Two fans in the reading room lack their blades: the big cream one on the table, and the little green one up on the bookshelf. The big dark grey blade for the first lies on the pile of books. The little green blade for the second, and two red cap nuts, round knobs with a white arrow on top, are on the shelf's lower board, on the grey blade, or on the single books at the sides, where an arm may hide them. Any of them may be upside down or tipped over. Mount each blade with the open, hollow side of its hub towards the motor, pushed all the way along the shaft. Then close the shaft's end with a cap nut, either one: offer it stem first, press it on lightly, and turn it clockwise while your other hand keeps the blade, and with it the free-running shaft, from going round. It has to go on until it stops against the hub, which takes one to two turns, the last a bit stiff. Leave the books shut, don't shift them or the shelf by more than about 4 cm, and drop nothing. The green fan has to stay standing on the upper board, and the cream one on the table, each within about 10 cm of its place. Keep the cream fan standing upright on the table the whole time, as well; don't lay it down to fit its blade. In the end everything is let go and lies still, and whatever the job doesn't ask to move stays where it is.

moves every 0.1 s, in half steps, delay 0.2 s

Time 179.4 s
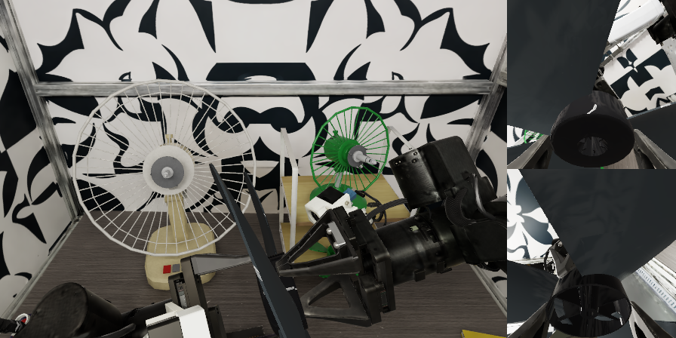C532 R511574310406532487531594512077 L508574309595471513529564429078

R500500500498500498512
L497490496
L497488494
L497488494505500495490
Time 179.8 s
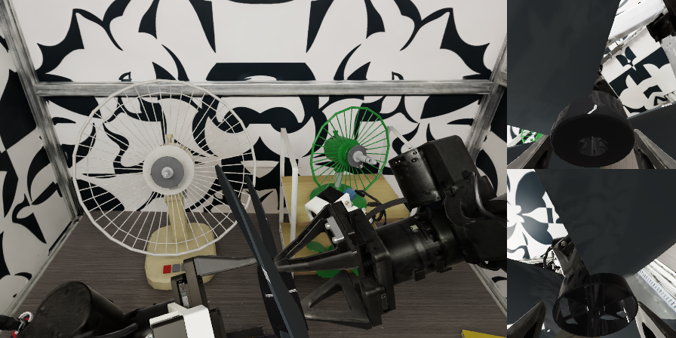C532 R511574310406533486531594512090 L508576310595473513528563427078

L497488494503500495490
L497488496
R514496502 L471498497
R529492503 L444506495501498496490
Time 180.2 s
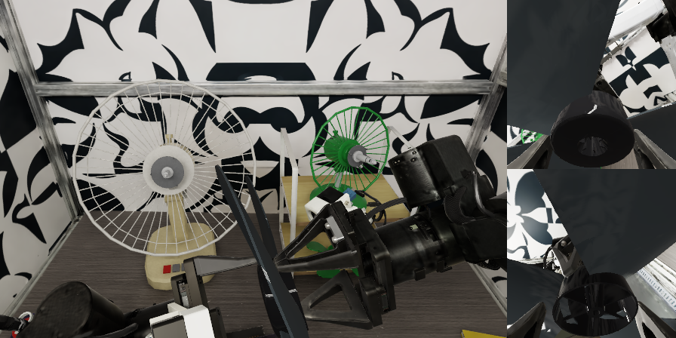C532 R511573310406533486531594511090 L508576310595473513528563427078

R541488505 L434508515491486495490
R544488499 L438514532479476495490
R544502497504500497500 L456516552467470495490
R544514497509504492500 L461528573455462497490
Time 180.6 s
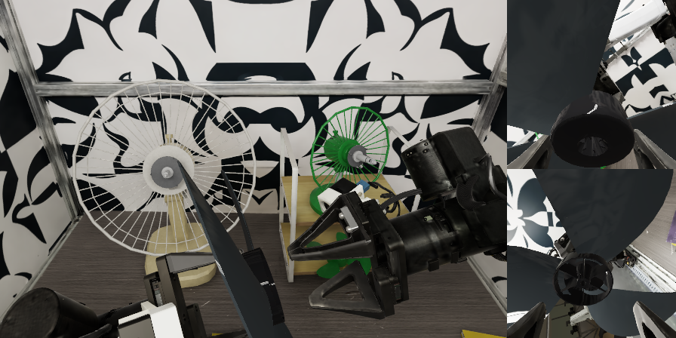C532 R516571313406534490533594513090 L499572311593468518535563430078

R540524499514508489500 L462540587449458498490
R539528504520510487500 L458542592447454499490
R539530506524514484500 L456538592449454498490
R540538508523516482500 L452530589451454496490
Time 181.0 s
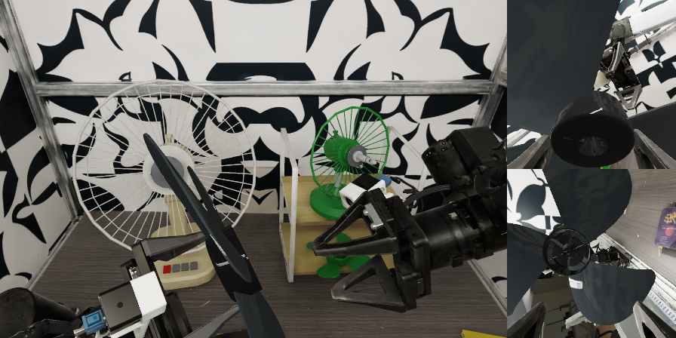C532 R522572315407537496536592517090 L493572320587469539550549429078

R540542512523518480500 L450520587454452493490
R542544519523518480500 L447512582456452491490
R542542523525518480500 L444510578458452491490
R543542527527518479500 L441510575458452491490
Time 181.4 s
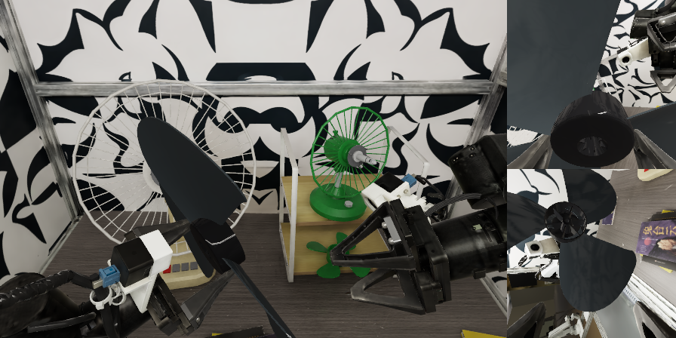C532 R529577317411545510545586525090 L486576333573480565568531433078

R543540525527518479500 L439512573460452490490
R543538527529518479500 L441516571460454492490
R543536527529518479500 L443524572458454493490
R545536529529518479500 L445528570458454493490
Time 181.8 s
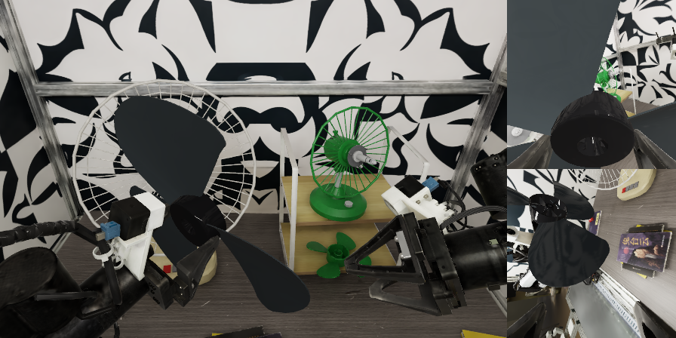C532 R535581319416550521554579529090 L479574342558488581581518445078

R546536531529518479500 L446528566458454493490
R546534531529518479500 L445526562458454493490
R546534531529518479500 L445524558460452492490
R546532531529520479500 L442524556460452492490
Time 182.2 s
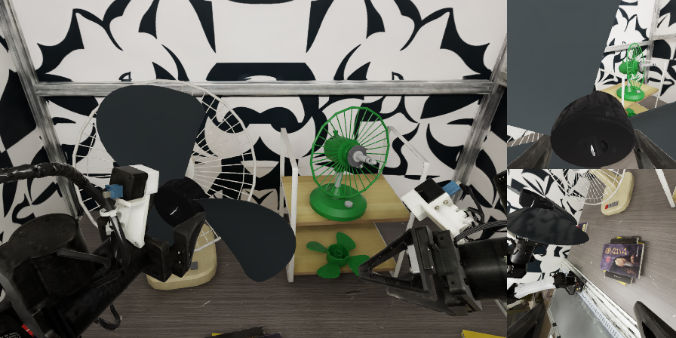C532 R541585323423553534563570534090 L472576352539503592592506461078

R548530533529520479500 L444528552461452494490
R548528533529520479500 L444530552461450494490
R550528534529520479500 L445532548463450494490
R550528534529520479500 L444534544463450494490
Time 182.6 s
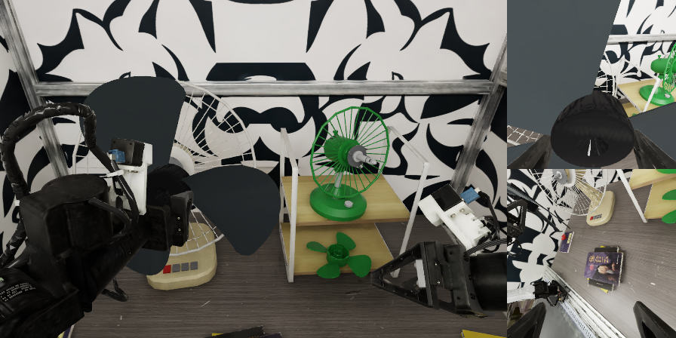C532 R548589326431555547572560536090 L465576360518518597598497483078

R550526534531520479500 L442538540463450494490
R548524535529518479500 L443538536463450496490
R537516528524514484500 L455538522471462499490
R531510525520512487500 L464542518478474502490
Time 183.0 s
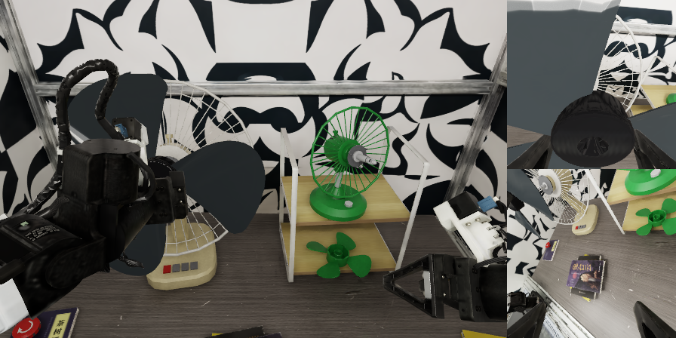C532 R555593329441555560580548535090 L459577369495533594599491509078

R524508522516510489500 L470542515484482503490
R521510519514510489500 L475534520488488504490
R521510517513508492500 L481526521492490503490
R519510515511508492500 L487520520494492503490
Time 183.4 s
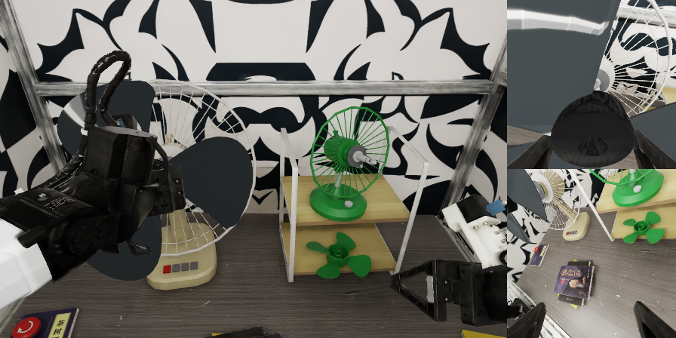C532 R557594331445553564583543536090 L456581372488539591598491516078

R518508513511508494500 L489516520494494503490
R516508512511508494500 L489514520496494503490
R516508512511508494500 L489514520496496503490
R514506512509508494500 L490514516
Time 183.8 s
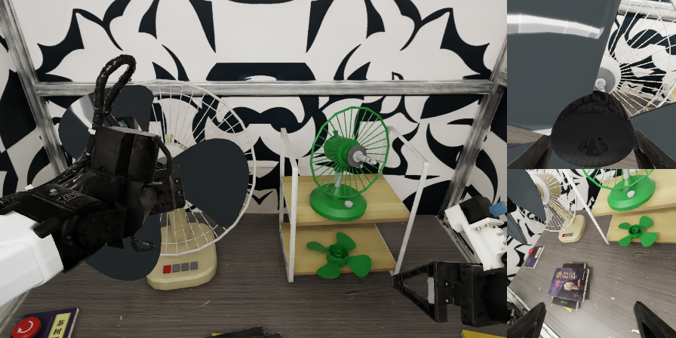C532 R559595332447553567585540536090 L455583374486541590598492519078

R512506512507506495500 L496510511
R512506510506506497500 L499506508
R510506509506506497500 L501504506
R510506509504506497500 L501504506
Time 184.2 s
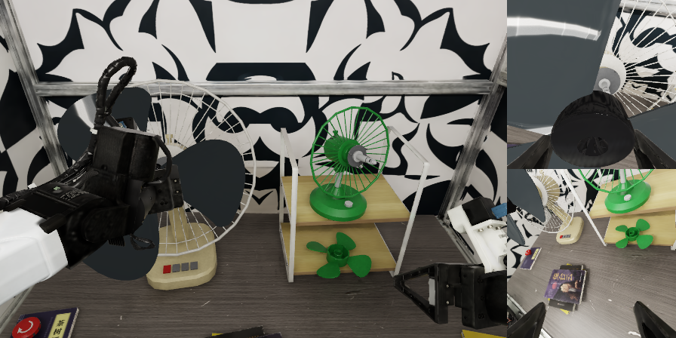C532 R560595332449552568586538536090 L453584375484542590598493520078

R507506507504506497500 L501504506
R505504505 L501504506
R505502503 L499502506
hold
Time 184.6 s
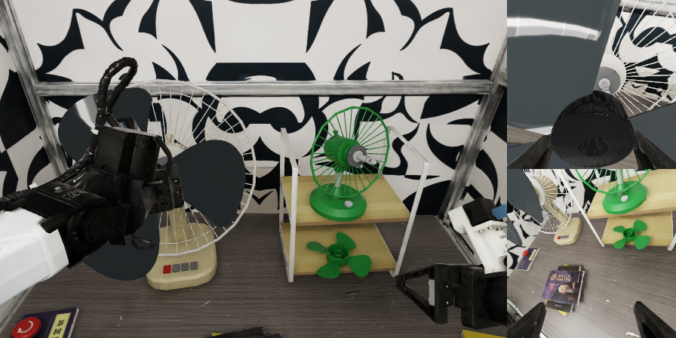C532 R561596333451552570587536534090 L454585376484542589598493520078

hold
hold
hold
hold
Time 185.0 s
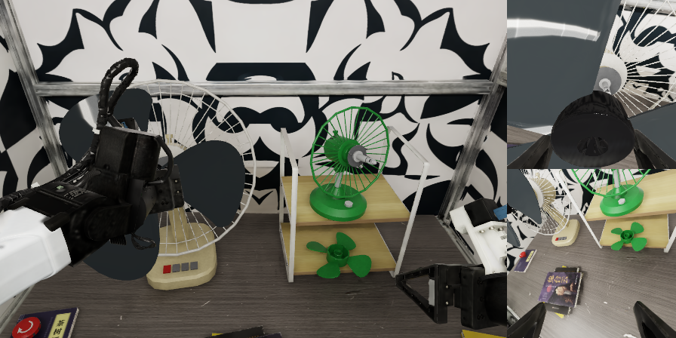C532 R561596333452551571587535534090 L453585376484542589598493521078

hold
L509504515
L517506532
L517508528
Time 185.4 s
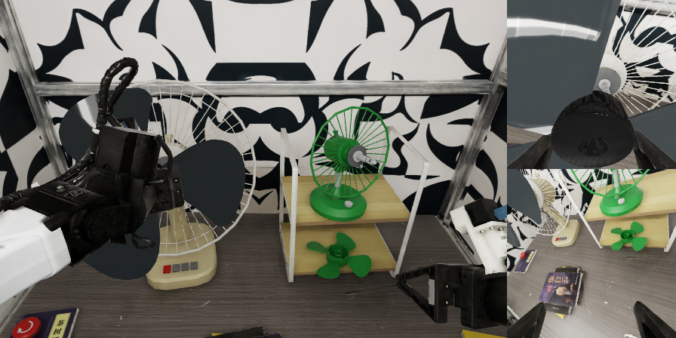C532 R561596333452551571587536534090 L453585376484542589598493520078

L517512530502500502490
L516510524
L516504526
L513502518
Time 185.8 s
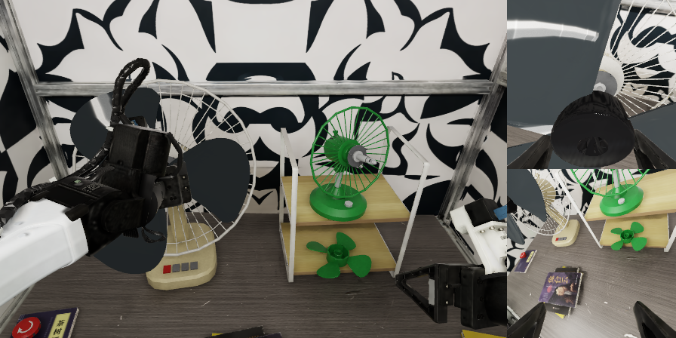C532 R561596333452551571587536534090 L456586382484541590598493520078

L507502515
L504502513
L505504515
L504506513
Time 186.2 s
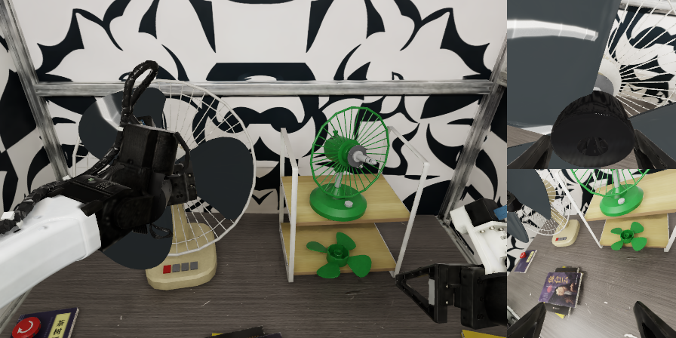C532 R561596333452551571587536534090 L458587385484541590598493520078

L500508512
L498506514
L496504513
L499502508
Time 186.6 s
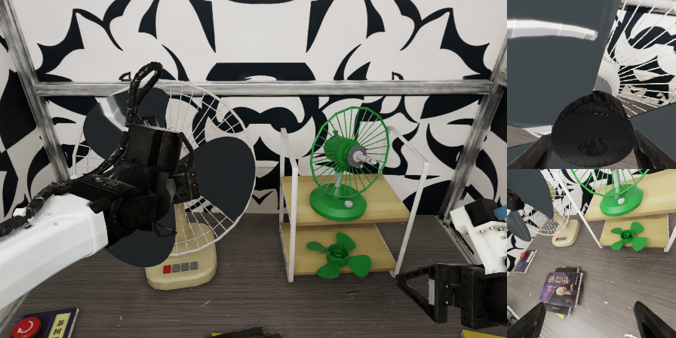C532 R561596333452551571587536534090 L458588387484541590598493520078

L501502504
hold
hold
L501502506
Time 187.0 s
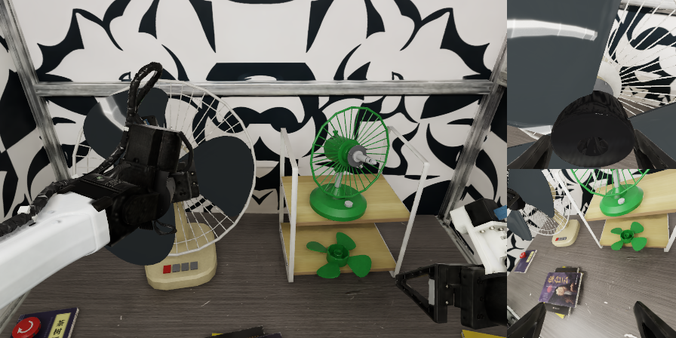C532 R561596333452551571587536534090 L458588388484541590598493520078

L498504512
L498504512
L496506513
L498506512
L498506512
L498506514
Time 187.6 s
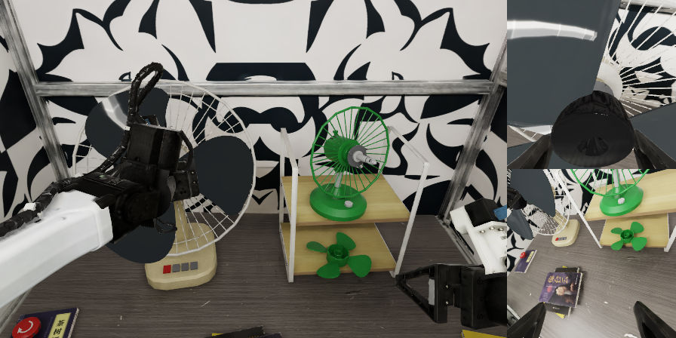C532 R561596333452551571587536534090 L457589390484541590598493521078

L498506514
L498504514
L498504514
L498506514
